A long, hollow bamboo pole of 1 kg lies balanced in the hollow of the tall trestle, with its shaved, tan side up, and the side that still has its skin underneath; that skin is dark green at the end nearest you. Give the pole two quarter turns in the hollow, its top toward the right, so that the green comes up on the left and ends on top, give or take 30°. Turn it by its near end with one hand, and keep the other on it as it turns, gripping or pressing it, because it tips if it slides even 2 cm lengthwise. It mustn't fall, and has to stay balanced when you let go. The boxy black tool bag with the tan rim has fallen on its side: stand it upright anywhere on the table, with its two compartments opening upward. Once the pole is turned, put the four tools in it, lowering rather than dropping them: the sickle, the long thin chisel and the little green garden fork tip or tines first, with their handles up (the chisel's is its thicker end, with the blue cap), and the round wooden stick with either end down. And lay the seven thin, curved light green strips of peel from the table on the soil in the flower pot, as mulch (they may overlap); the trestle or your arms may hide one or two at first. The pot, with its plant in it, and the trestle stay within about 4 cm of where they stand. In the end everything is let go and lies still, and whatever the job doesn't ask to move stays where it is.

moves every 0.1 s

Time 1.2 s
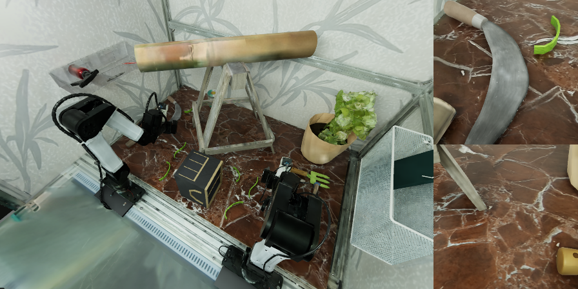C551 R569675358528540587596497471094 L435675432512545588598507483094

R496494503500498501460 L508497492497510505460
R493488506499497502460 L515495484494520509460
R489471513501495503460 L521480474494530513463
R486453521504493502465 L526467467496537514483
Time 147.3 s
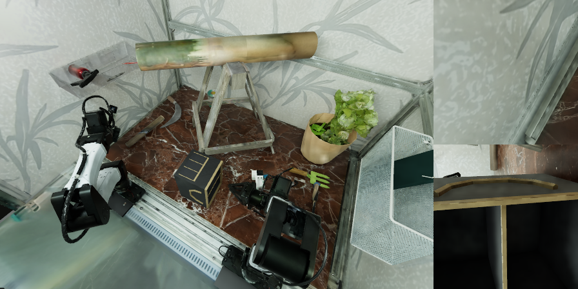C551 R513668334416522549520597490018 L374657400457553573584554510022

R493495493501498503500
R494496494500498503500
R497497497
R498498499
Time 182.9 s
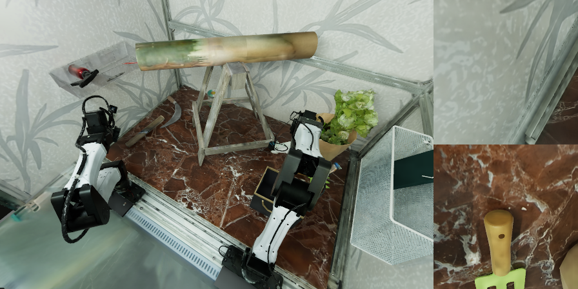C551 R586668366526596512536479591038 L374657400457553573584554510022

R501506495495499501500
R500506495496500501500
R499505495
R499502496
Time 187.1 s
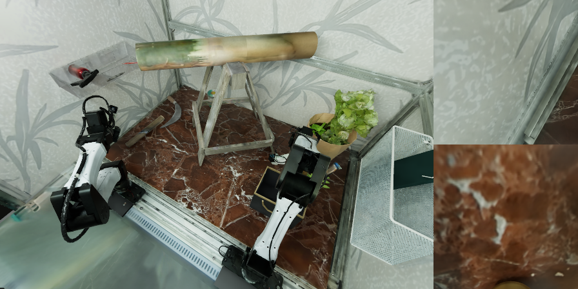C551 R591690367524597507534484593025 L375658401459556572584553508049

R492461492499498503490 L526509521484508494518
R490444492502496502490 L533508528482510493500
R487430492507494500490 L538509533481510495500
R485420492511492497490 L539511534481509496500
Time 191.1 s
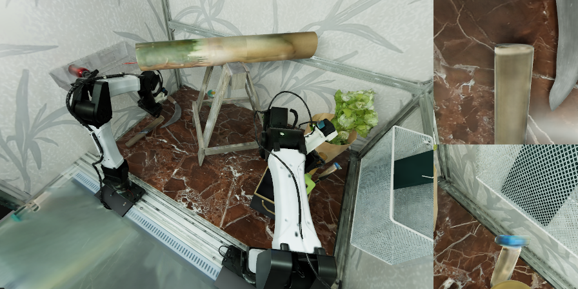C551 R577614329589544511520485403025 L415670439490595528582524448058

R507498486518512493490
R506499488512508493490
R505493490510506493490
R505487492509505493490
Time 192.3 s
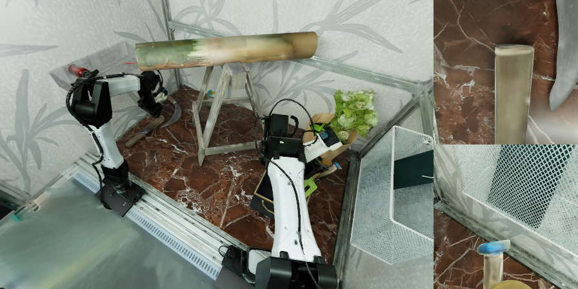C551 R579614326592538509511497401025 L415670439490595528582525448058

hold
hold
hold
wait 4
R500510505502499500490 L501508505502501499491
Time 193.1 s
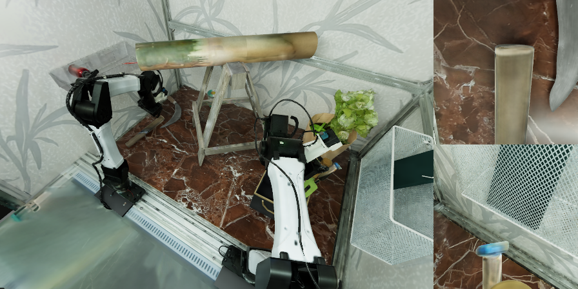C551 R579614325592537508510497401025 L415670439490595528582525448058

R501520508504499500490 L503517511504502499491
R502532510504499500490 L503529512504503499495
R503536511504499500490 L501539510501503500500
R504538510504499500490 L498540507
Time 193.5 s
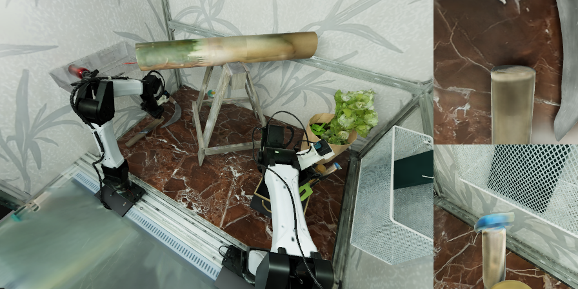C551 R579626326593537508510498401025 L417678442491595531580526446049

R504537510504499500490 L497536507
R503535510504499500490 L497530504500501500500
R503533510504498500490 L496526503
R502531510503498501490 L494522501498499500500
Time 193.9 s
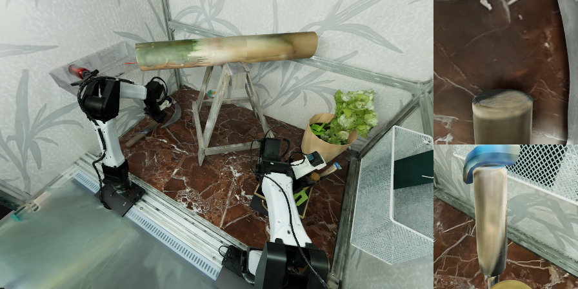C551 R580638326593536508509499400025 L417686444491595531579526445049

R502530509 L493520497497499500500
R502526509501498501490 L493514495497499500500
R501527509499498502490 L495510494
R501524507497498502490 L495507494
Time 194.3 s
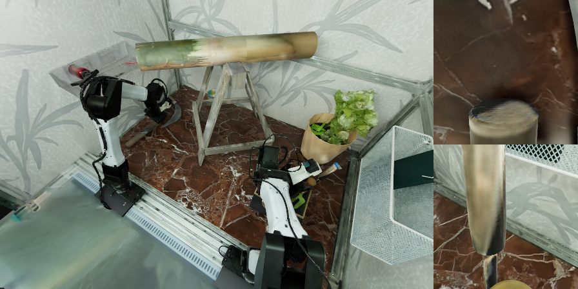C551 R581646326593535508509500400025 L416689445491595531580525445049

R500522505496498503490 L495507493
R500515504497498503490 L495507493
R500511505497498503490 L495507493
R500508505497498502490 L496506494
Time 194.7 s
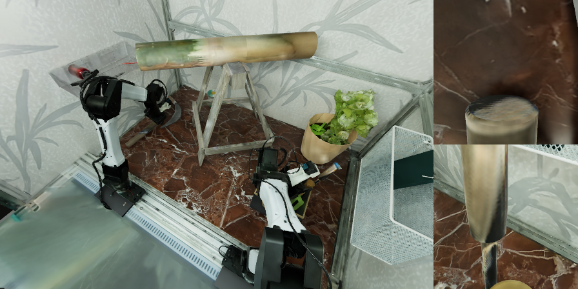C551 R581648326593535508509499400025 L416690444491595530580525445049

R499508504497498502490 L497504496
R499508504497498502490 L499502498
R499508504497498503490
R499507504497498502490
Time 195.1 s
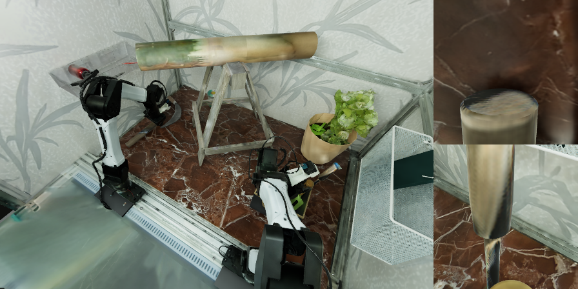C551 R581650327593536508510498400025 L415691443491595529580524445049

R499504503
R500502502
hold
hold
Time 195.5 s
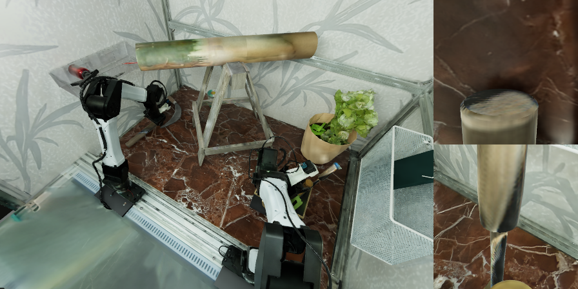C551 R580650328592537509511496401025 L415691443491595529580524445049

hold
hold
hold
R500500499500501500522 L500500500500500500460
R500500499500500500522 L500500500500500500460
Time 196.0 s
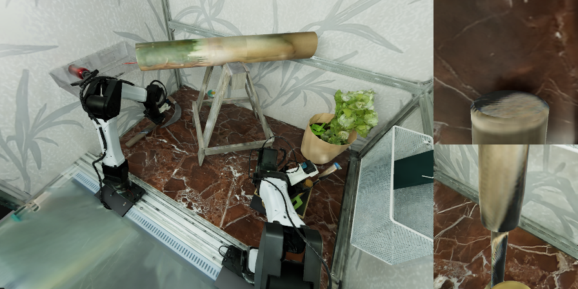C551 R581651328592537509511496401036 L415691444491595529580524445034

R500499499500500500520 L501500499500500500468
L500500499500500500467
L500500499500500500467
hold
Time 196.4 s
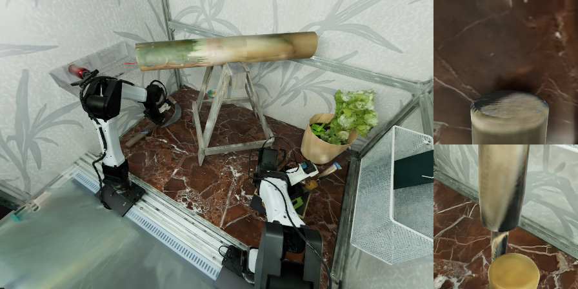C551 R581651328592537509511496401046 L415691444491595529580524445034

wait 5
R492498493499502501500 L501490497500501501490
R483497487497504502500 L502479495500502502490
R476490485497504502500 L509462494507505504490
R473482486498504500500 L515445494514508506490
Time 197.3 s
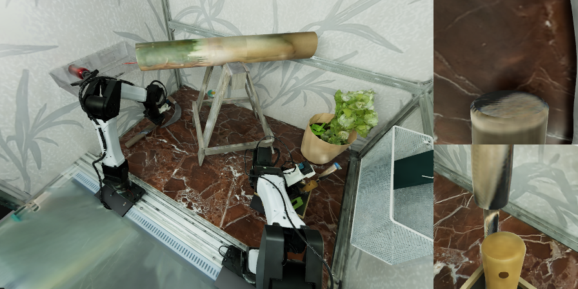C551 R575649326591541508511496401046 L416689441491595529579525443034

R477478477497506501500 L527431491526513507490
R481476468496507503500 L534424491534516507490
R494480458497507507500 L537430483538517506490
R503485453499506511500 L538435480539516504490
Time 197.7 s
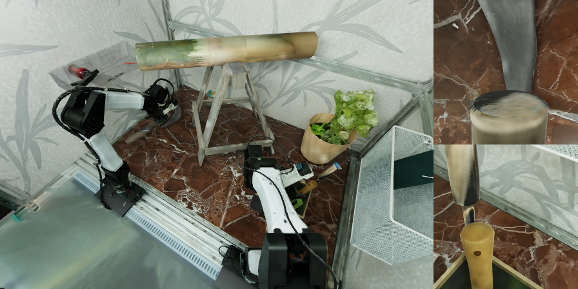C551 R571642319589545504506497400046 L429673431495585553564543437034

R509491447503505513500 L537442474539515500490
R512498445503504514500 L536444470539514497490
R511507445500502513500 L536446465536513492490
R510509448500500511500 L537446462534513489490
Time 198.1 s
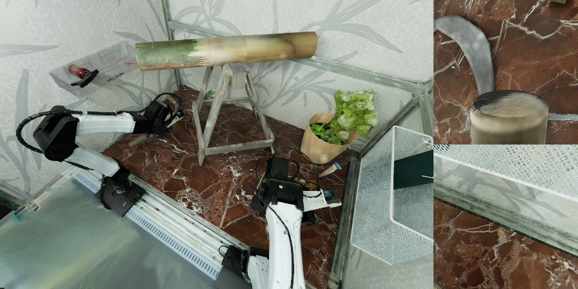C551 R576639301585553500496507400046 L440667416508569572551559438034

R509506450500501507500 L539447460527513486490
R509503452500502505500 L539449458521512484490
R511498454499507504500 L540448458513512484490
R513496456498510504500 L541448457506512484490
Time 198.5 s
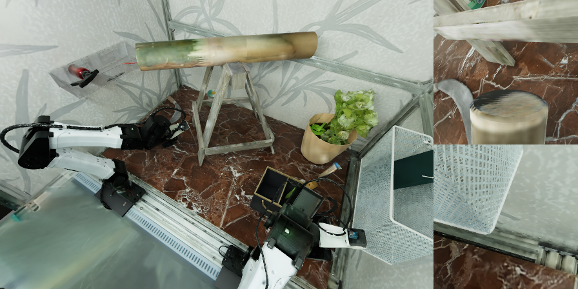C551 R580638276581557488477511403046 L456657396535554577541565436034

R518494460500509503500 L540444457501511486490
R522491463502508501500 L543436458498511486490
R519492466503507498500 L544429458496511485490
R516494470503507496500 L544433458493510487490
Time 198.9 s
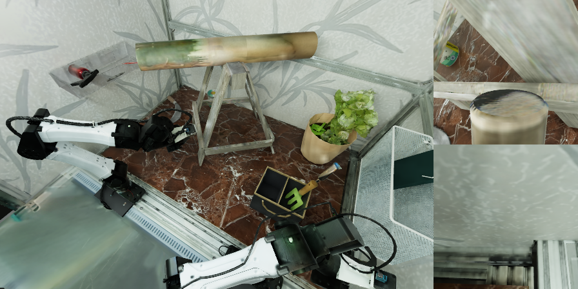C551 R582638257573560468453511412046 L471643380554553566533558426034

R513496487502501496500 L544437456491511488490
R512496501501496496500 L545438454490511488490
R512495510501493496500 L547438453488512487490
R510495508501494496500 L549437452487512486490
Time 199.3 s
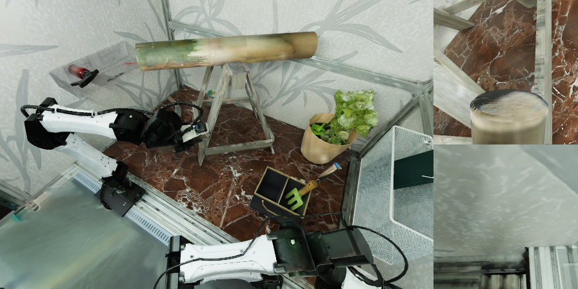C551 R584638254573560467451512413046 L487628365566555551525548416034

R509496507501496497500 L553438451486513485490
R508496506501496497500 L556439450486513484490
R507496504501497497500 L559440450486514482490
R505498503 L561440450486514480490
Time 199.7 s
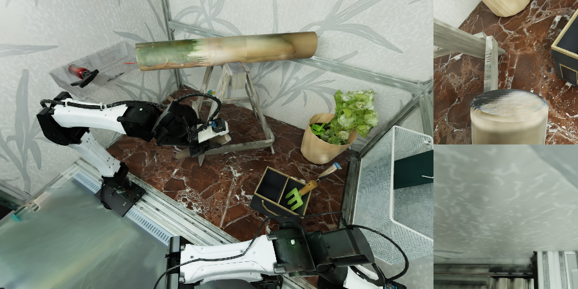C551 R585637256576558470455514412046 L505617349577555533515535407034

R503499501 L563439451486514478490
L566436451486514475490
L568433451485515473490
L568431452485516471490
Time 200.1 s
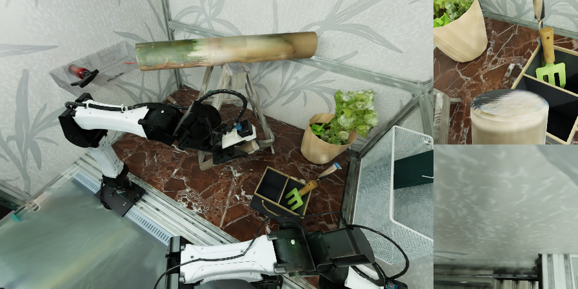C551 R586636256577557472456514411046 L523611336585550517506523403034

L566432454486516469490
L563433455487516468490
L558435458488516467490
L554435461489516466490
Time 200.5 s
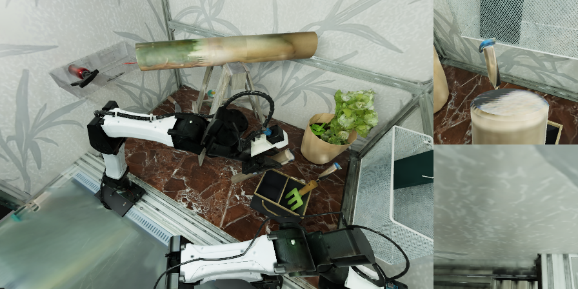C551 R586636256577557471456514411046 L545606324593537499494513401034

L548436466490515466490
L543436469491514465490
L536438474492513465490
L530440478493513465490
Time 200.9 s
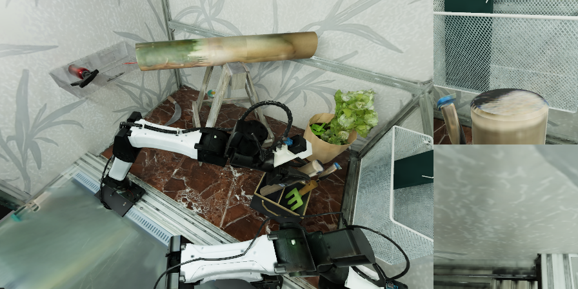C551 R586637256577558471456514411046 L563606314597518483481508402034

L523444483494511467490
L518446485496510467490
L512450492496508469490
L508453496497506471490
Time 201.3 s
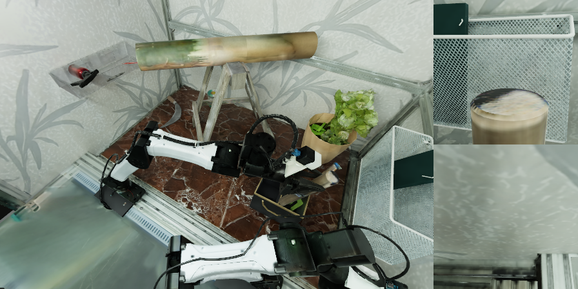C551 R586637256577558471456514411046 L571609308596504473473507404034

L504460501498504476490
L501466503498502481490
L497465503499501484490
L496465503499500485490
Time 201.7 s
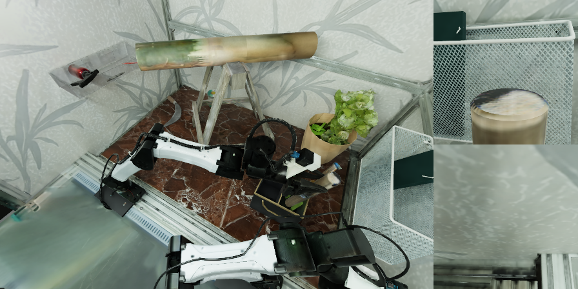C551 R586637256577558471456514411046 L573610309596499471471508405034

L496464502499500486490
L496462502499500486490
L496462502499500486490
L496463502499500486490
